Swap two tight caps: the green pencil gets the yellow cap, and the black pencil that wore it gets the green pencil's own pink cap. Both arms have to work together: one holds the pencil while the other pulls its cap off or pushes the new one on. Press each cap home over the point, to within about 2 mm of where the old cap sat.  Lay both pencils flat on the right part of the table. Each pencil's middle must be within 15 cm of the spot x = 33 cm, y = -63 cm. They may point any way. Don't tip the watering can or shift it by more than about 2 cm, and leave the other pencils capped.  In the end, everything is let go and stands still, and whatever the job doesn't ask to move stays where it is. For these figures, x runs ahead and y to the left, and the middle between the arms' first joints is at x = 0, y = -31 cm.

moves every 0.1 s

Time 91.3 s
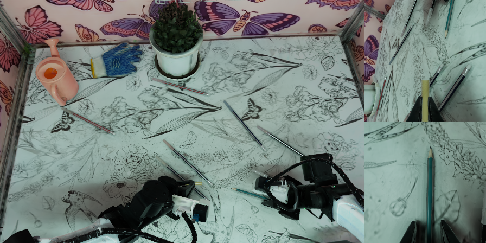C565 R554724292444582512525503597030 L503708300568552551501569428008

R500501503
R500501502
R501501502
hold
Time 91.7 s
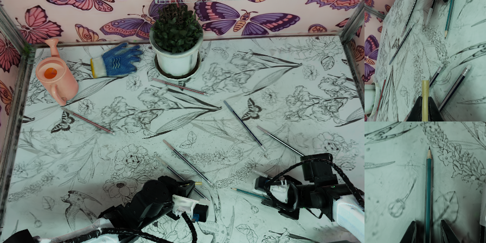C565 R554724292444582513525502597030 L503708300568552551501569428008

hold
hold
hold
hold
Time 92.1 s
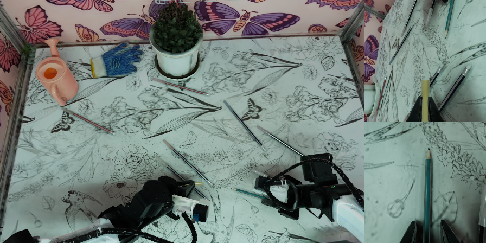C565 R554724293444582513525502597030 L503708300568552551501569428008

R501501500500500499469
R501500500500500499469
R500500500500500499488
R500500499500500499495
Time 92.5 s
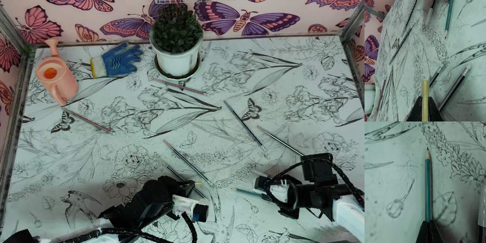C565 R554724293444582514525501597006 L503708300568552551501569428008

R501500500500500499495
R501500500500500499495
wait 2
R501495501
R501490501
R500480501
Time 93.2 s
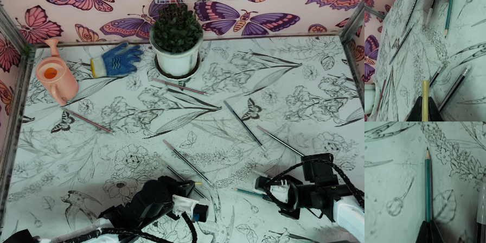C565 R554723293446583514526501597006 L503708300568552551501569428008

R498470502
R489465508500494502494
R481468510500489503494
R472476511498483503494
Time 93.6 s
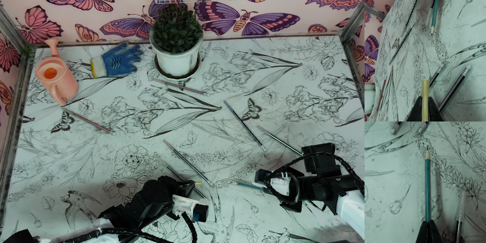C565 R552715296446583513521499598006 L503708300568552551501569428008

R470482511498480503494
R471485512499481503494
R474486510501484504494
R476487506501487505494
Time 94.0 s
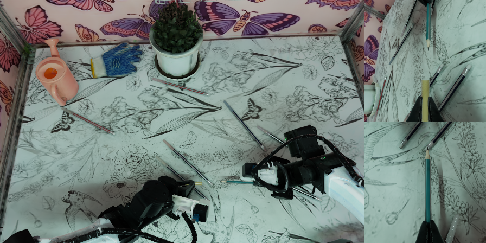C565 R545712300447584502505500600006 L503708300568552551501569428008

R479488504501489505494
R481489504500491505494
R482489504500492505494
R483490503500493505494
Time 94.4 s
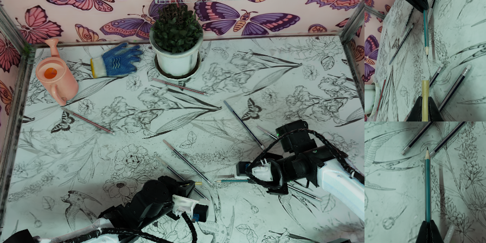C565 R542711301447585499498500600006 L503708300568552551501569428008

R483491501500495505494
R483491500500496505494
R483491501500496505494
R485491502500498505494
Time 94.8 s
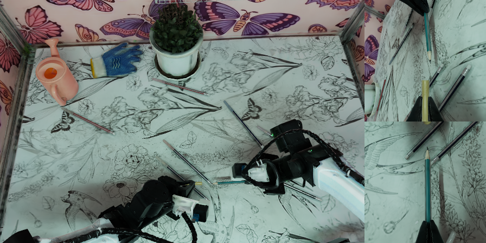C565 R539711300447585497494500600006 L503708300569552551501569428008

R488491504500499505494
R490492503500499505494
R491492504500499505494
R491492503500499505494
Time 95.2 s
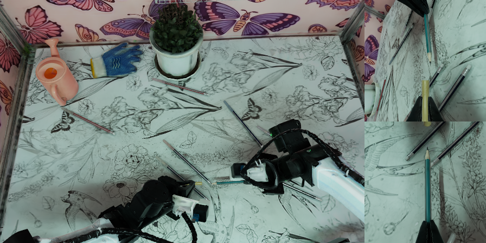C565 R539711301447585497494500600006 L503708300569552551501569428008

R490492504500499505494
R491492503500499505494
R493494501499499504494
R496497499499499503494
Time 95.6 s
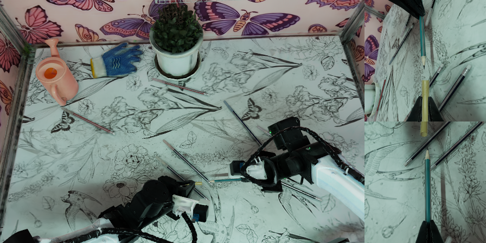C565 R537710302444583497494500600006 L503708300569552551501569428008

R498499498
R499500499
hold
hold
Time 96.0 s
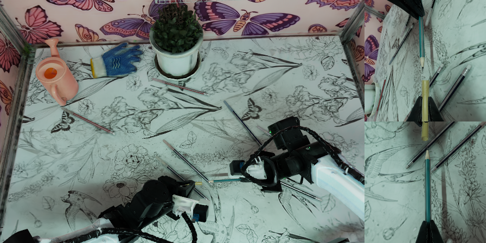C565 R537709301443582496493500600006 L503708300569552551501569428008

hold
R499501498500501500494
R497501497500502500494
R495501495500503500494
R495502494500504501494
R497502495500504500494
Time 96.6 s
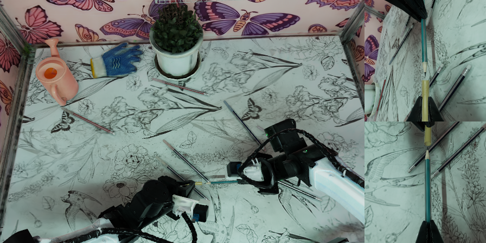C565 R535709300442581495494501600006 L503708300569552551501569428008

R498501496501504500494
R497501497501504500494
R500501497501504500494
R502501499501503499494
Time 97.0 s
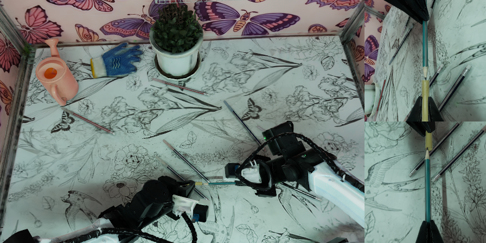C565 R533709299441581497497502600006 L503708300569552551501569428008

R503501499
R503502499
R503502499
R503501500
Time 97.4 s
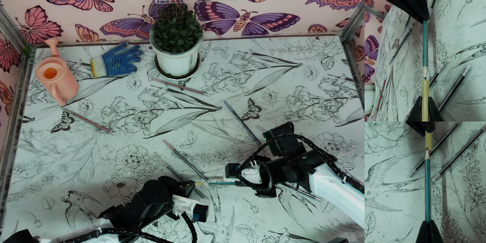C565 R533709299441581497498502600006 L503708300569552551501569428008

R503501500
R502501500
R501502500
hold
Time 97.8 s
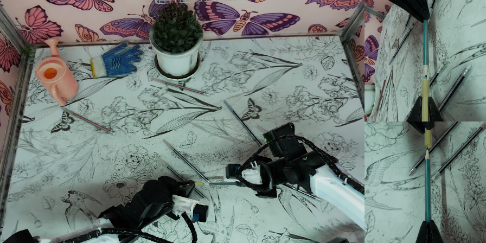C565 R534709299442581498498501600006 L503708300569552551501569428008

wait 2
R500499500
R499499501
R498499501
R497498501
R495499501
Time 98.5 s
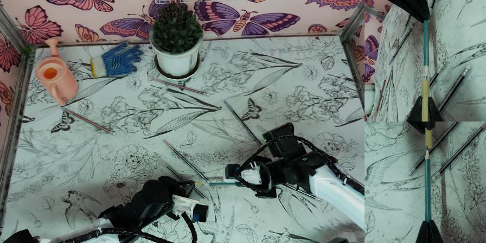C565 R533710299442581498498501600006 L503708300569552551501569428008

R494499502
R492499502
R491499503
R493499503
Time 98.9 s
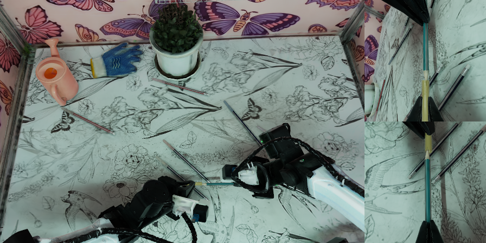C565 R532710299442582499498500600006 L503708299568552551501569428008

R495499502
R497499502
R498499502
R498499502
R498499502
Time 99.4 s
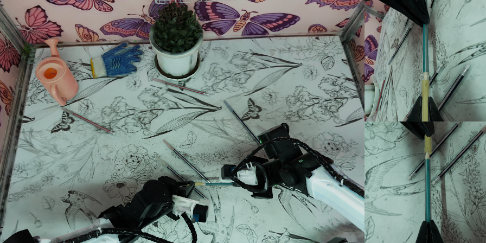C565 R531710299442582499499500600006 L503708299568553551501569428008

R498499502
R498498502
R499498501
hold
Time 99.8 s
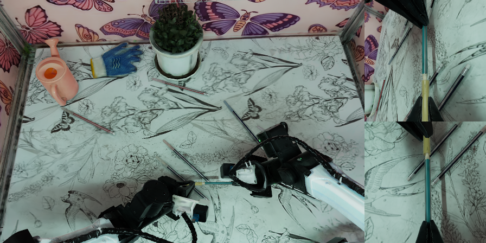C565 R531710299442582499499501600006 L503708299568552551501569428008

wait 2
R497500500
R495501500500500502494
R493501500
R491501500 L500499499
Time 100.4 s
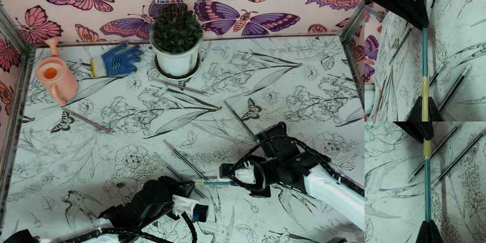C565 R530709299442581499498500600006 L503708300568552551501569428008

R490500500 L501499499500501499492
R490500500 L502498499
R491499500500500502494 L502498498
R492499500 L503497498500502499492
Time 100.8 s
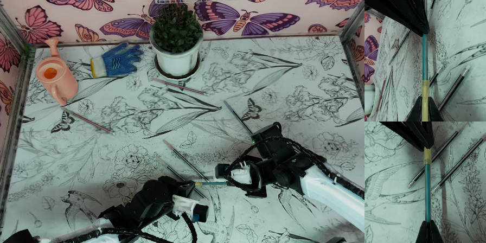C565 R527709299441581498498501600006 L503708299569552551501569428008

R492498499500499502494 L504497498
R492497499 L505496497500503498492
R493497500 L504496497500503498492
R494497500 L504496498
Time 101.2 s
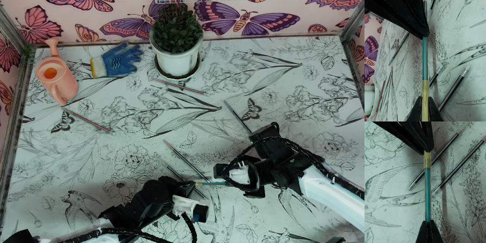C565 R526709299441581498498501600006 L504708299569552550501569428008

R495498500 L504497498
R495498500 L504497498
R495498500 L504497497
R495498500 L504497497
R495498500 L504497497
R496498500 L504497498
R496498500 L504497498
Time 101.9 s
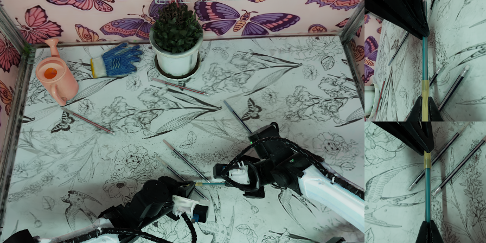C565 R526709299441581498498501600006 L504708299569552550500569427008

R496498501 L504497498
R496498501 L504496498
R496497501 L504496499
R496497501 L503496499
R497497501 L503496499
R498499501 L502497500501500499492
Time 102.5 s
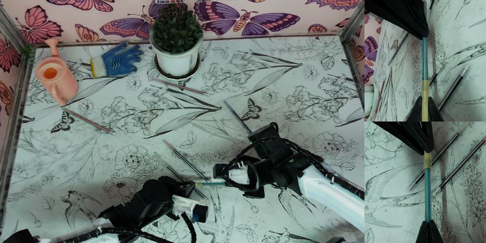C565 R526710299441581498498501600006 L503708299569552550500569427008

R499500502501500501494 L500499501
R500501502 L499499501501499500492
R500501502501501500495 L498500502
R501501502 L498500502
R501501502 L499500501
L499500501500498500536
L499500501500498500536
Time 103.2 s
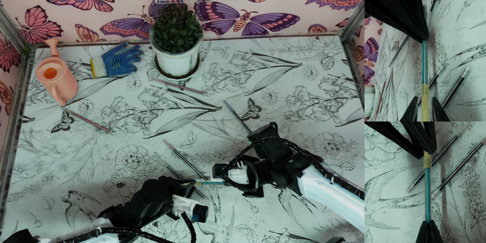C565 R524709299440580499497500600006 L505707299571550549500569428030

R502502500 L497502501500498501525
R509506500498503496494 L491507504499495504500
R511507499497503495494 L490510504499495505500
R511507499497503495494 L490510504499495505500
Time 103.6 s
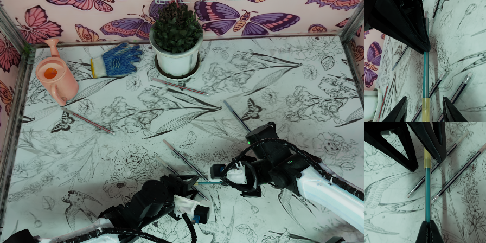C565 R523708299438579498496499600006 L505706299572548549501570429043

R509506498498502495494 L491509503498496504500
R508505499498502496494 L492509501498497504500
R510504500499502497494 L491504498498498503500
R512503500 L490499495
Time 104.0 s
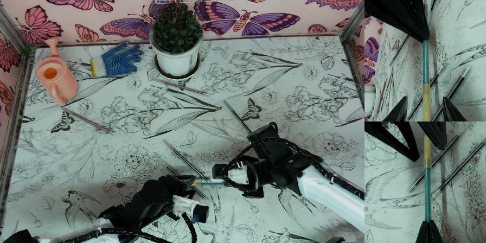C565 R525709299441580498498501600006 L504707299569552550500569428043

R520502501 L482493490
R527502499501501500494 L475491486499499500500
R536501501501506500494 L471497486
R539500501501510501494 L472502489498499502500
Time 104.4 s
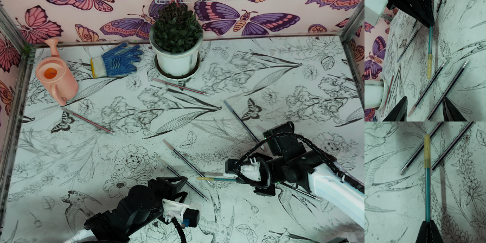C565 R534711301443582502505502600006 L498701297570548553504571430043

R525498500501507502494 L481509491497500503500
R525499501501509502494 L489512492497501503500
R527500504501511502494 L496511493497503503500
R525500504501510503494 L498508494498503502500
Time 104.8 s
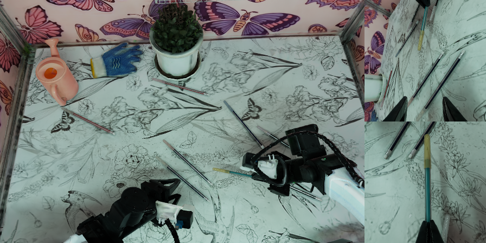C565 R545711304444582510521502598006 L494702296568550554504570429043

R527499506501512503494 L499506495498503501500
R529500506501513502494 L500505496
R524499504502511502494 L500504497
R526499506502513502494 L500503497
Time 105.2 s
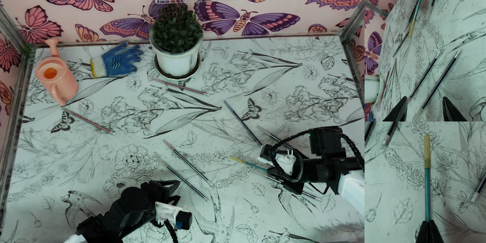C565 R557712308447582521539502592006 L493703295568552552503569428043

R529500508502515502494 L500501498
R525500507502513502494
R528500509502514502494
R530499511502515502494
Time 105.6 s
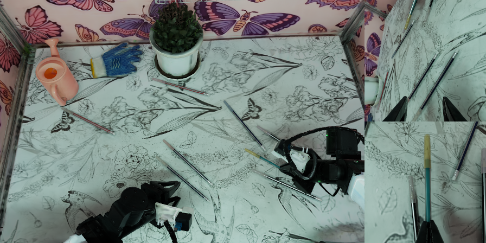C565 R567713311452582529554502584006 L494704294569552551502569427043

R526499510502513502494
R526501510502514501494
R524503510502513501494
R521503510502512501494
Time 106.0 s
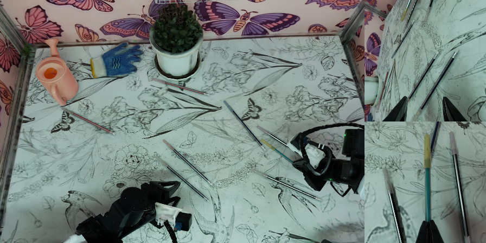C565 R576713315457582537567502574006 L494704294569552551502569427043

R517510507501509501494
R510514505501506501494
R506513503501504500494
R503511503
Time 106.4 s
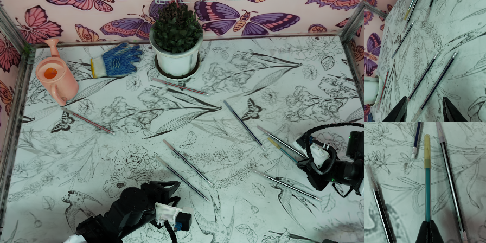C565 R580717316459582539572503569006 L493704294569552551502569427043

R502509504
R501511504
R500510503
R501508503
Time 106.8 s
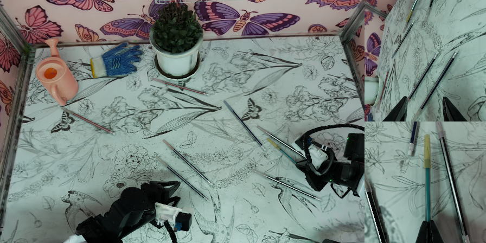C565 R580720316459582540573503569006 L493704294569552551502569427043

R501508503
R500508502
R500508501
R500506501
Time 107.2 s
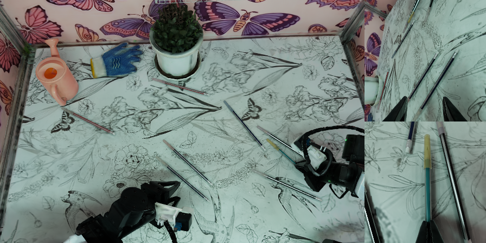C565 R580722316459582540573502569006 L493704294569552551502569427043

R500504501
R500502501
hold
hold
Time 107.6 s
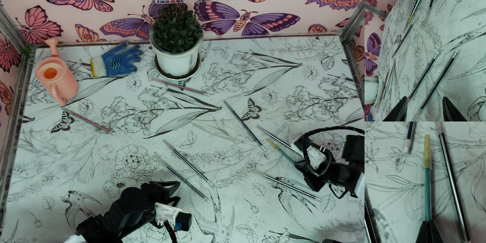C565 R580723317459582541573502569006 L493704294569552551502569427043

hold
hold
hold
hold
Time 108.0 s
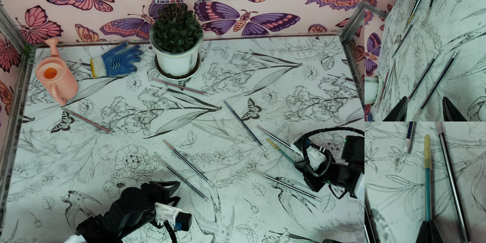C565 R580723317459581542573501569006 L493704294569552551502569427043

hold
R499500500500500500521
R499500500500500500521
R500500500500500500516
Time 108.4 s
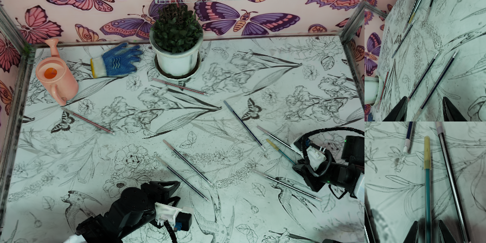C565 R580723317460581542573501568025 L493704294569552551502569428043

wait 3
R500492500
R500484500
R500466500
R501448503
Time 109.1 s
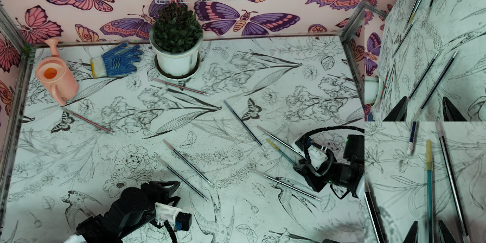C565 R580718317460581542573501568025 L493704294569552551502569428043

R501449502
R499460497
R496482491495499502500
R496493491495499502500
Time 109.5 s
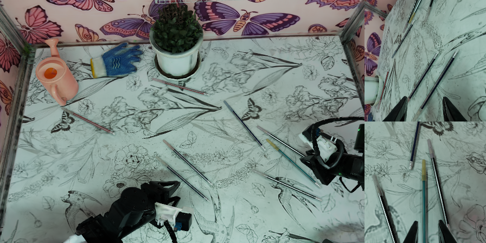C565 R580707317460581543573500568025 L493704294569552551502569428043

R498495495497499501500
R499494499
R500493501
R500492503
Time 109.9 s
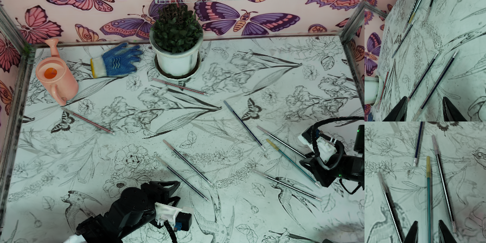C565 R580707316459582540573503568025 L493704294569552551502569428043

R501493503
R500496502
hold
hold
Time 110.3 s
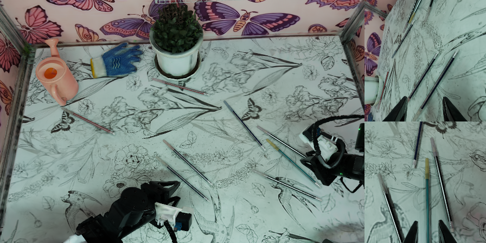C565 R580706317459582541573502568025 L493704294569552551502569428043

hold
hold
hold
hold
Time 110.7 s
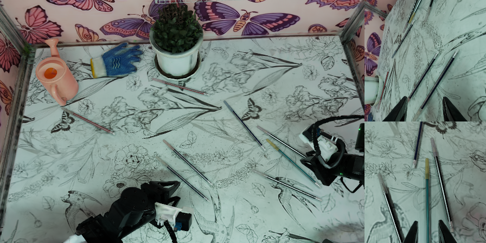C565 R580706317459582541573502569025 L493704294569552551502569428043

hold
hold
hold
hold
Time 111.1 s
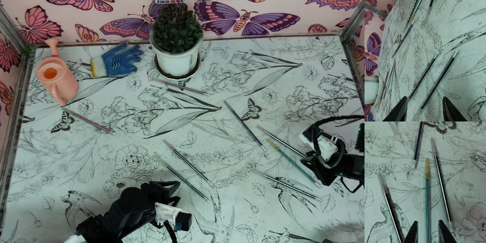C565 R580706317459582541573502569025 L493704294569552551502569428043

hold
hold
hold
hold
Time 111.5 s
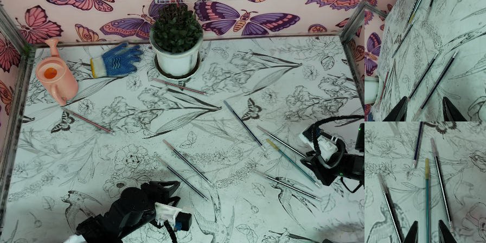C565 R580706317459582541573502569025 L493704294569552551502569428043

done
